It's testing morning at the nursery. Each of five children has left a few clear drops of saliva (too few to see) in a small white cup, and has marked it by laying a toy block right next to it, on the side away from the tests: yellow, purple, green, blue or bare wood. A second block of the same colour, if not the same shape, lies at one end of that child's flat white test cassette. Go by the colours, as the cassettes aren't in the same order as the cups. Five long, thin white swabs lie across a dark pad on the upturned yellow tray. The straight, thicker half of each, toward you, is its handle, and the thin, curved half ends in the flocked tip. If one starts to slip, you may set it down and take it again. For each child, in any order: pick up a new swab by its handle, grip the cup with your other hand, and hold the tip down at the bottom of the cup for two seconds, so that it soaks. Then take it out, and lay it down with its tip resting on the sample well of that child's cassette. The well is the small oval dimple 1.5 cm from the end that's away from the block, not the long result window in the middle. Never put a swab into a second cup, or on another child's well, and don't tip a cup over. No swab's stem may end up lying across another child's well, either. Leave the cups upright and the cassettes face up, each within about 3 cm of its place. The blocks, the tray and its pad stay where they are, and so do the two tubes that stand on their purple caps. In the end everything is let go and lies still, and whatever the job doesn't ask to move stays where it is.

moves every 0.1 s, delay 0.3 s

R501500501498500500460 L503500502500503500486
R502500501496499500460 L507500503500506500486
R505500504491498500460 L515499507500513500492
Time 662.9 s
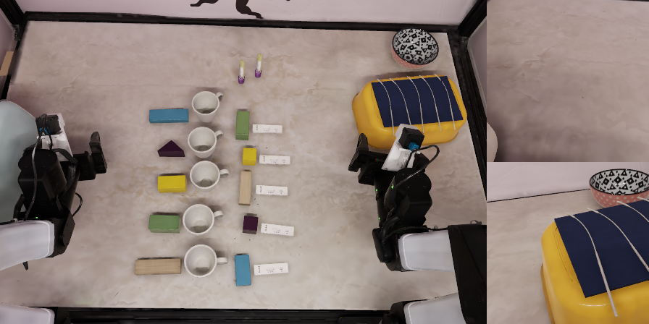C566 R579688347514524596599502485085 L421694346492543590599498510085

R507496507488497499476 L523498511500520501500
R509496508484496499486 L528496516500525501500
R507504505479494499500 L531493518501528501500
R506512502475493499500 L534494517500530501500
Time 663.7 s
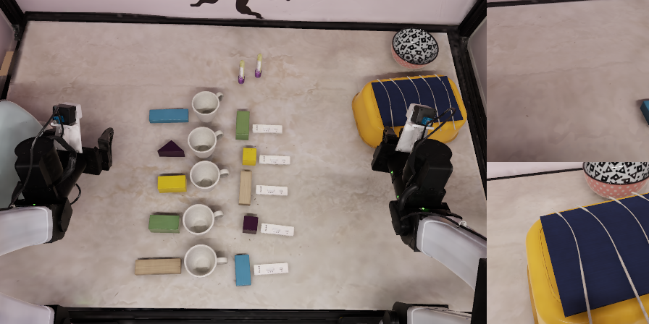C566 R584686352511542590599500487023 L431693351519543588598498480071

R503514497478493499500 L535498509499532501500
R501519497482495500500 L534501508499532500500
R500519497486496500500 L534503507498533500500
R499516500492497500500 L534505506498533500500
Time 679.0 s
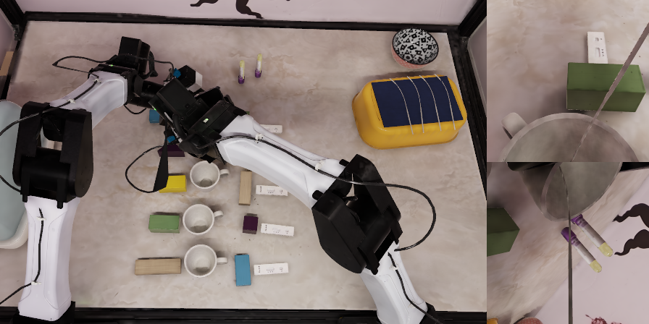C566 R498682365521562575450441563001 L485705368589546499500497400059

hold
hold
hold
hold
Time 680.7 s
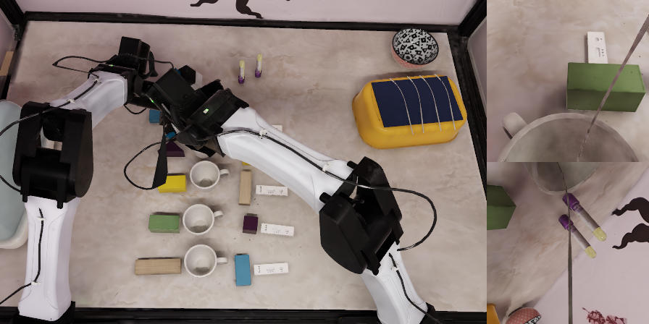C566 R499674363522564573448445565001 L485705368589546499500497400059

R523457487497500510500
R530465477493500515500
R535474471490501518500
R529484474491501517500
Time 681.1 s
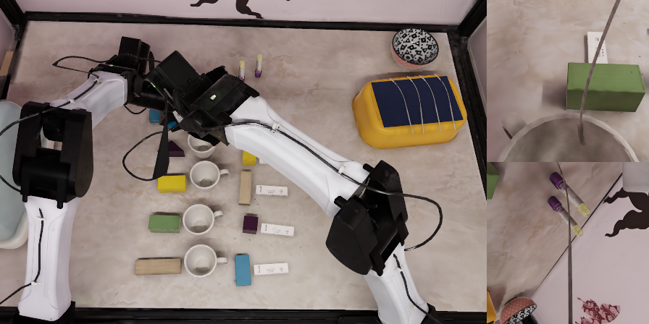C566 R501665363521565573449444565001 L485705368589546499500497400059

R525491474490501519500
R523497472489501521500
R520498474490501519500
R520495473491502521500 L500499500500500500514
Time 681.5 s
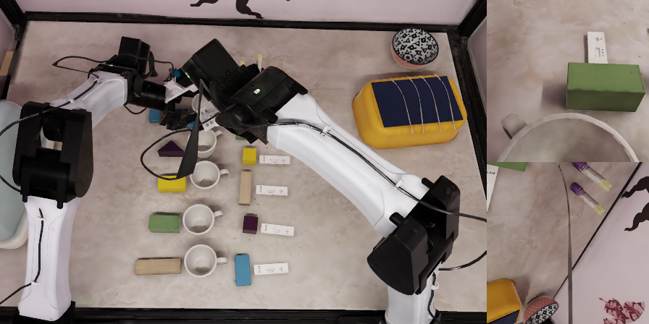C566 R511659355514574566456445571001 L485705368589546499500497400059

R519496472491502523500 L499499500500500500512
R517499474492501520500 L499499500500500500509
R516501475492501521500 L496496500
R514504474492501522500 L493494500
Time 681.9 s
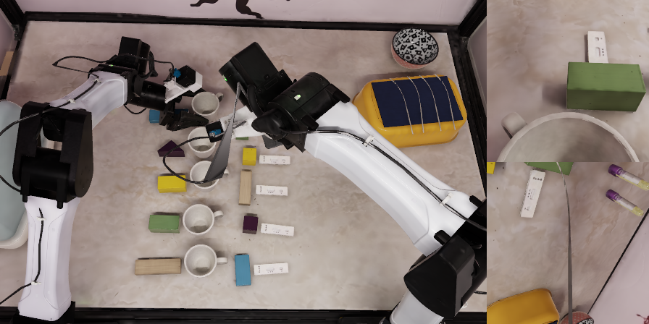C566 R520662346505583556465449579001 L485705368589546499500497400066

R511505476493501520500 L492493500
R511505475493501521500 L488489501
R510506474493501523500 L483486503
R508506477494500521500 L482485503
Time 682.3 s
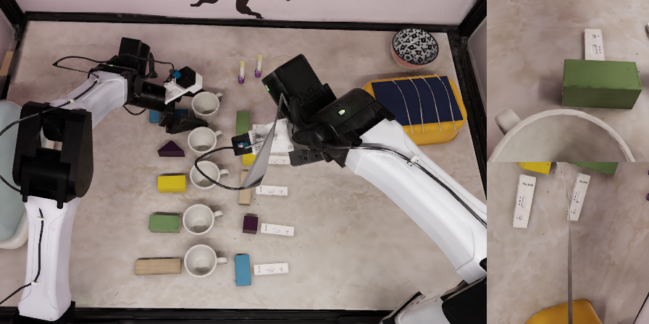C566 R529666337495589545474455586001 L484705367588547498499496400071

R508506475494500521500 L482484502
R506507474494500522500 L482483500
R506508476494499520500 L485483499
R507508475494499520500 L485482498
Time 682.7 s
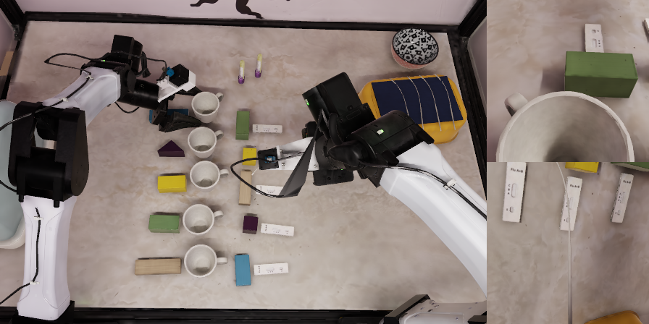C566 R535671328484592536483461591001 L480704368588547498500496400071

R506509473494498521500 L484482497
R504508475495498519500 L487483497
R504509472495497519500 L489484492501502497500
R503510471495497520500 L491486487501503497500
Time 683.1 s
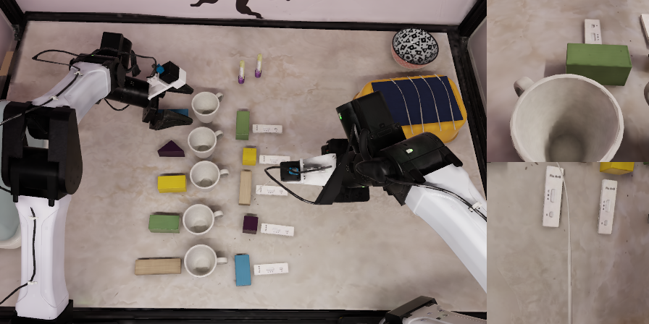C566 R541676320472592528493469595001 L475702368588548498500497400071

R504510473495497519500 L494487486501503497500
R503510471495497519500 L495490481500503497500
R503511468495496520500 L496493476499504497500
R502510470495496518500 L497496477498503497500
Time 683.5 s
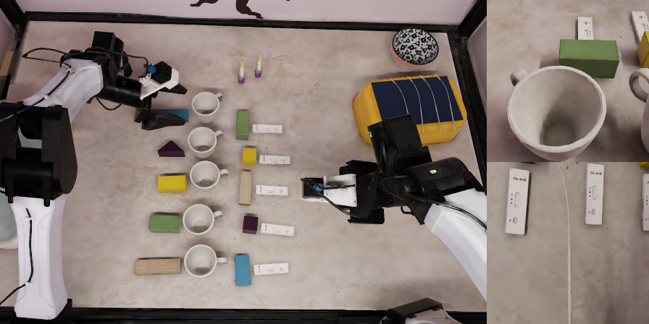C566 R546683311460589520500478597001 L472699366587549497498498400071

R501510469495496518500 L497497477498503497500
R499508471496495518500 L497496478499503496500
R500509470496496517500 L497496479499503496500
R497505475498496514500 L498495483499502496500
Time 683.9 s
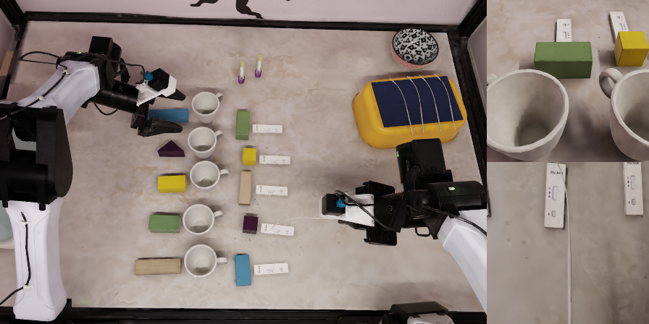C566 R550689302448584513504487599001 L471698360587549494494498400071

R495502478499496513500 L498495483499502496500
R495501481499497512500 L498494484499502496500
R496502483499498511500 L498494484498502496500
R495501484499498510500 L498495485498501497500
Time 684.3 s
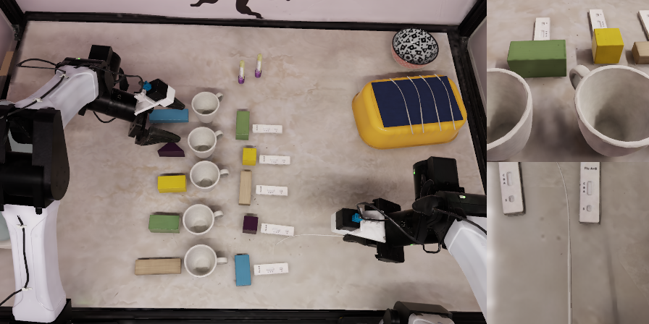C566 R552693295440579508504493600001 L471699355587549491491499400071

R495501485498498510500 L498495486498501497500
R494500488499499509500 L498495489498500497500
R493499490499499508500 L499495490498500497500
R493498491500499507500 L499497488497500497500
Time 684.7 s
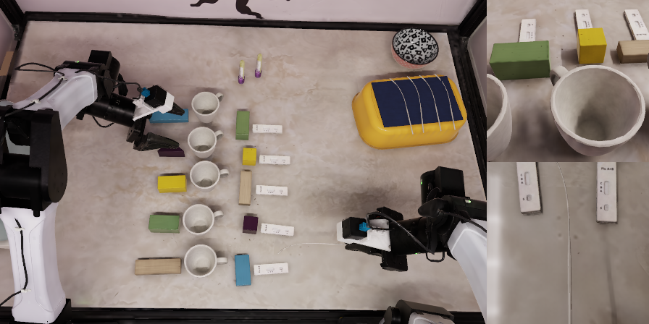C566 R553694292436576507504495600001 L470699351587549489488499401071

R493498492499500507500 L498497488497501497500
R494498492499500507500 L499497491498500497500
R493498492499500507500 L499496493498500497500
R493497493499501506500 L499496494498499497500
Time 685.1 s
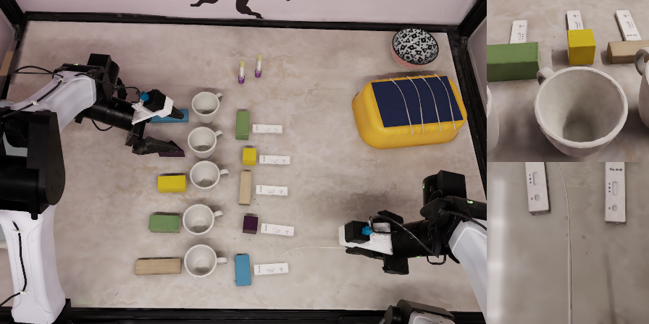C566 R553695291435575506503495600001 L470698349587549488487499401071

R493497493499501506500 L499496496498499497500
R493497494499501506500 L499496496498499497500
R494497495500501505500 L499496497498499497500
R496496498501500503500 L499496497498499497500
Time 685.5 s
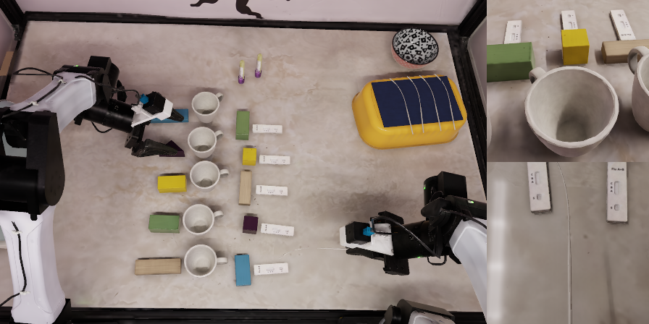C566 R553695290434575505502496600001 L470698348587549488487499401071

R498497499 L499496498498499497500
L500497498
L500498499
hold
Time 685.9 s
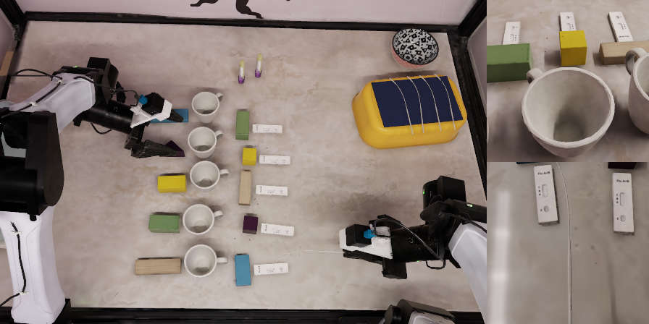C566 R551694289431572505503496600001 L470698347587548488487498401071

hold
hold
hold
hold
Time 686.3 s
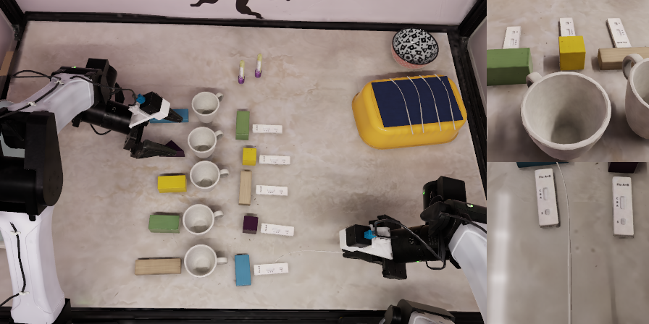C566 R551694288430571505503496600001 L470697347588546488487497401071

R502507500
R505513500
R508525499
R510531500
R509529502
R509525504504498498500
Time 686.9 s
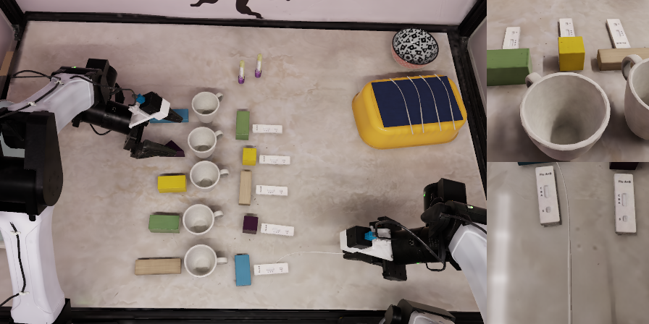C566 R552696288430571505504498600001 L470697347588546488487497401071

R509522505504498497500
R508521504503498497500
R507519503503498496500
R507516502503498496500
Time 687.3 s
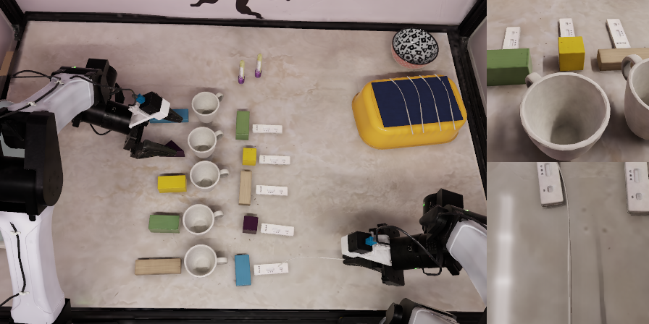C566 R553703287428570504505499600001 L470697347588546488487497401071

R506515502502499496500
R505515501501499497500
R504516500500499497500
R504514500500499497500
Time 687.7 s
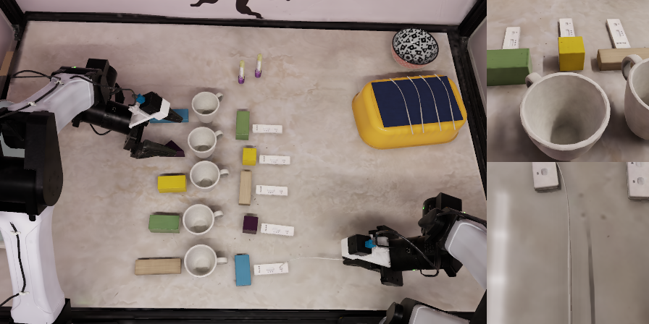C566 R555707288429570506505496600001 L470697347588546488487497401071

R504512501500499497500
R504510501500499497500
R504508500500499497500
R504507499500499497500
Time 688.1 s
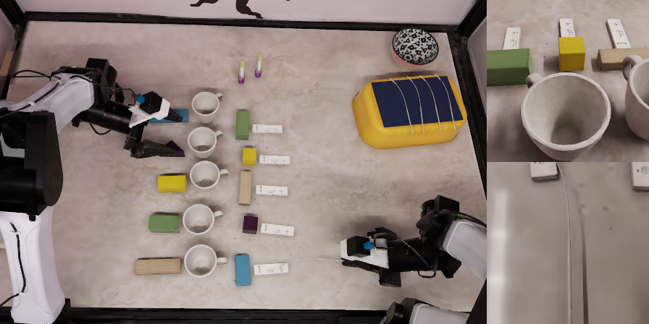C566 R555710288428570506505497600001 L470697347588546488487497401071

R503506499499499497500
R503506498499499497500
R503506498499499497500
R502505498
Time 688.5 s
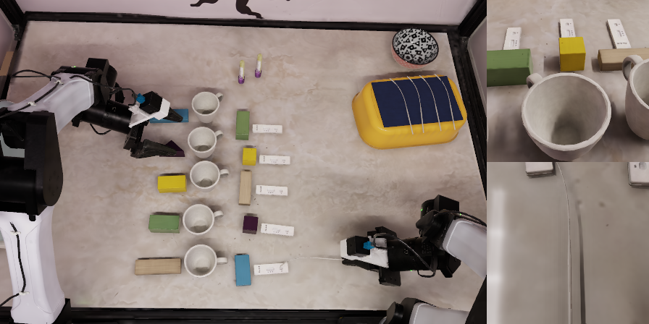C566 R555710288429570506505496600001 L470697347588546488487497401071

R501504498
R501502499
hold
hold
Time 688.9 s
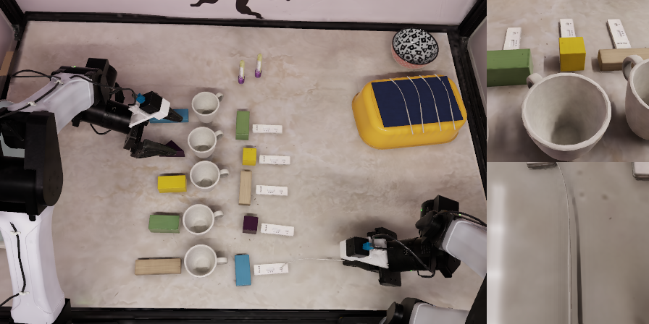C566 R556712288430571506504496600001 L470697347588546488487497401071

hold
hold
R500499500500500500515
R500499500500500500515
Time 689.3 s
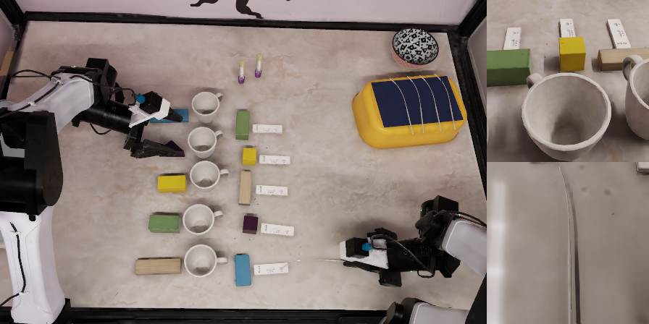C566 R556712288431572505504496600001 L470697347588546488487497401071

R500499500500500500511
hold
hold
hold
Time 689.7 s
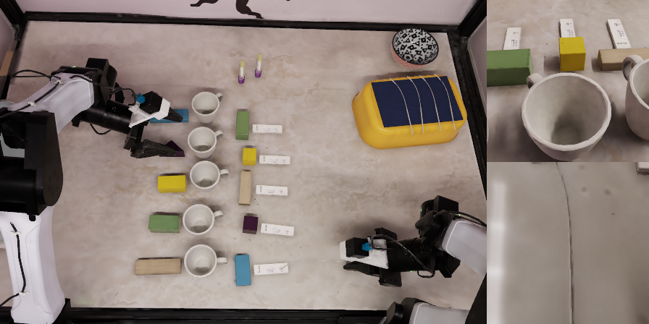C566 R556712288431572505504496600015 L470697347588546488487497401071

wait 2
R500495500
R500492500
R503482506500503500500
R507473513500506500500
R516465527500513501500
